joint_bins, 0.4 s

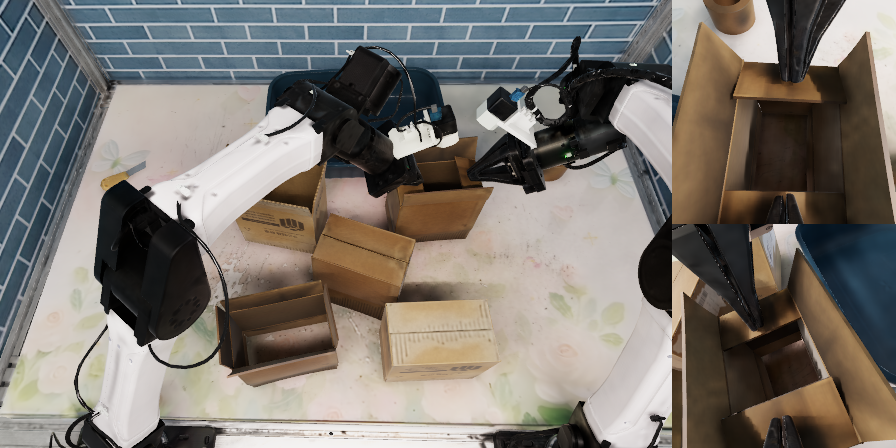R joints -3 119 101 -76 -54 -77, 395 -193 158, 1 81 -58, 95 -19 -25, 0. L joints -37 127 117 -46 30 33, 387 -96 153, 8 -68 -73, -99 -15 4, 0. Camera -2 10 715, 48 3 -88, 2 -100 -2

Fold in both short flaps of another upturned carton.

128 127 127 128 128 128 0 128 128 128 128 128 128 0
